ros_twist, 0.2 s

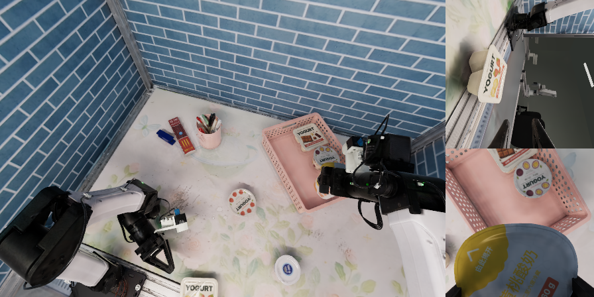R 429 -242 207, 37 6 -93, 17 -99 0, 86. L 90 127 119, -47 -86 -18, -9 -16 98, 26. Camera 153 -2 752, 45 15 -88, 32 -95 0

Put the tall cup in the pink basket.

right_twist: {linear: {x: 0.145, y: -0.206, z: -0.035}, angular: {x: 0.01, y: 0.03, z: 0.33}}
right_gripper: {position: 0.046}
left_twist: {linear: {x: 0.000, y: 0.000, z: 0.000}, angular: {x: 0.00, y: 0.00, z: 0.00}}
left_gripper: {position: 0.026}
